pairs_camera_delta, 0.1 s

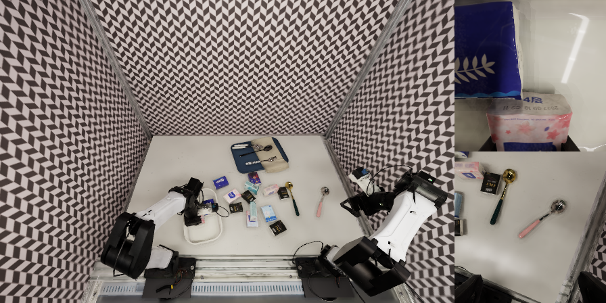R 470 181 692, -19 22 96, 92 -30 25, 89. L -144 309 860, 9 62 78, 21 76 -62, 42. Camera 885, -1 -63 -77

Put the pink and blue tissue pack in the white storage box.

R: position x=-2 y=+0 z=-2 rotation rx=+0.2 ry=-0.4 rz=+0.5 | L: position x=-2 y=+2 z=+3 rotation rx=-0.3 ry=-1.2 rz=+0.4 grip=+23
